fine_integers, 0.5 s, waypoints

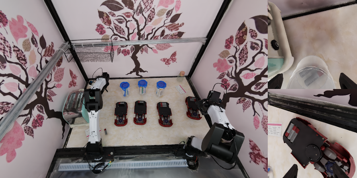R 271 -457 131, 50 -27 -82, -85 -33 -40, 54. L 511 395 68, 15 60 -78, 96 -27 -2, 91. Camera -150 49 860, 65 0 -76, -3 -100 -3
27054,-45714,13085,-23273,17652,-9002,5446,51065,39533,6796,-20997,-15890,-7172,9119

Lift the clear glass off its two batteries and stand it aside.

27053,-45712,13083,-23271,17651,-9005,5508,50934,39520,8013,-21083,-16107,-7353,4550
